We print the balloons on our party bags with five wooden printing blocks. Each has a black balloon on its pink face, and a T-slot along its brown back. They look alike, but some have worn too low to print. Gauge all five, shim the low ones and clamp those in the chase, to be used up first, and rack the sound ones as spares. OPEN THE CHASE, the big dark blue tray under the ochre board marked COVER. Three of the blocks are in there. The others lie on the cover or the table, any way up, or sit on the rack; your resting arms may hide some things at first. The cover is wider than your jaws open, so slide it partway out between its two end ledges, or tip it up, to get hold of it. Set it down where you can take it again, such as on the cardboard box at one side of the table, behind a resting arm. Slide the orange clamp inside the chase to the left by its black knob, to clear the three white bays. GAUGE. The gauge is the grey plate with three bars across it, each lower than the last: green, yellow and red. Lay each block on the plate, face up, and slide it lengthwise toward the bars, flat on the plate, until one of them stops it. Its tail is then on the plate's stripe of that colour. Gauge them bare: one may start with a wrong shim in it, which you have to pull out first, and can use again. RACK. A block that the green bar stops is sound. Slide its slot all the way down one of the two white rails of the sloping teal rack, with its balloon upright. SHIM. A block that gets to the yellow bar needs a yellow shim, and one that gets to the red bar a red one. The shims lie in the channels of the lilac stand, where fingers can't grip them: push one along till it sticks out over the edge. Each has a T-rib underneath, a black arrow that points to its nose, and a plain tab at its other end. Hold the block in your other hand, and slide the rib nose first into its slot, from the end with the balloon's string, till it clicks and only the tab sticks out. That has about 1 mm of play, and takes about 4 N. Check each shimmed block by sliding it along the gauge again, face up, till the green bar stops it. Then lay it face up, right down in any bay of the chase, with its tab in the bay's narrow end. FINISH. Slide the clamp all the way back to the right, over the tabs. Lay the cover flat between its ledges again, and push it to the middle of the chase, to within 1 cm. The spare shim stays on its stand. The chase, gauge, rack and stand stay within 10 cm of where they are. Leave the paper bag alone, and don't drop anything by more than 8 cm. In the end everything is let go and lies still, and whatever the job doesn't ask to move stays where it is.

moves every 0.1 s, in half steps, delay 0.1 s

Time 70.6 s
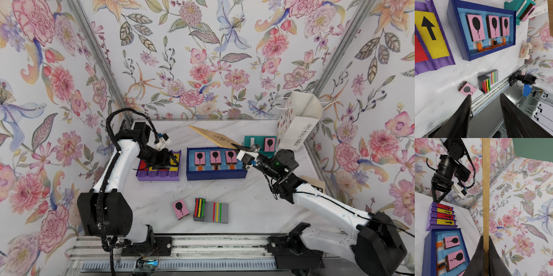C550 R519637356420496560547435559006 L458671348558581510581445481049

R602584526387576466495 L426526500574522573500
R618606508394582465495 L435516511563516561500
R629612496404584466495 L444510516553510552500
R637616484415586462495 L460500523538504535500
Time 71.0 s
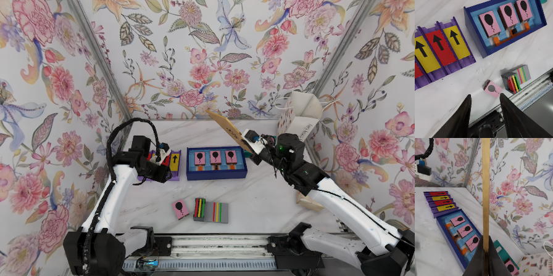C550 R532639361445534576564458565006 L450676342535589530588480457049

R639612479423588459495 L471494525526500524500
R646600469434588456495 L480490525519498515500
R651586463443588453495 L484490520515496511500
R658576455452588445495 L488492516513496509500
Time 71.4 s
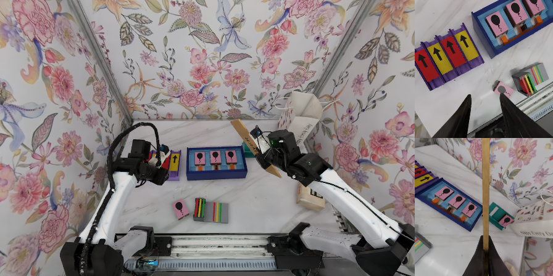C550 R549653360484568572581468549006 L447677343527589537588492454049

R662568451458588439495 L489492515513496507500
R665562445467584432495 L492492512512498505500
R669554443474580425495 L495492509509498502500
R667548442482570419495 L497494506
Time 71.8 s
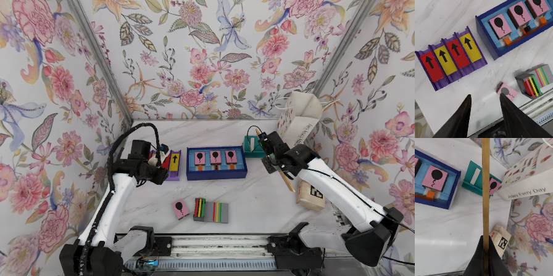C550 R569665355528580553585454524006 L446676345524588541589497454049

R666552441484562412495
R660554444488550407495
R652546450493538404495
R629538461498524411495
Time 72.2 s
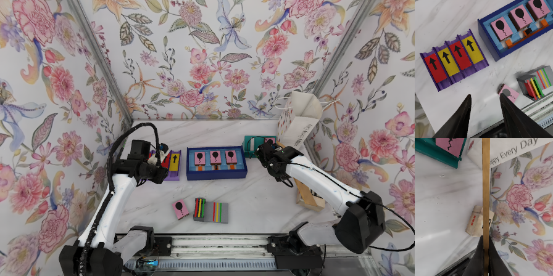C550 R592678347569566530568427506006 L446675345523587543589498455049

R605528474501512419495
R566514493505504442495
R538504503505498462495
R517502508506496476495
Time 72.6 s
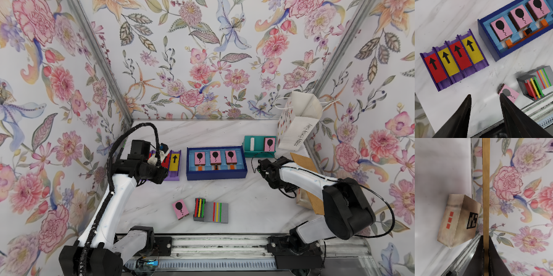C550 R607687342588542521543410503006 L446675345523587543589498455049

R513510501502496480495
R513522495496496480495
R514530494495496482495
R513524495495496482495
